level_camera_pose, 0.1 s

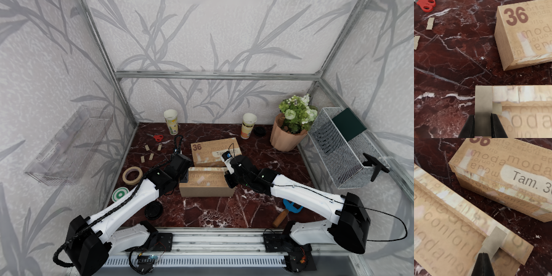R 104 717 397, -39 73 55, 81 0 58, 0. L -123 712 405, 1 76 65, 100 0 -2, 16. Camera 879, 1 76 65, 100 -1 0
R526679349461573555581500558000 L469678351501576565600500498016

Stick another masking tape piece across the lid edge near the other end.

L473678351500574567600500500012
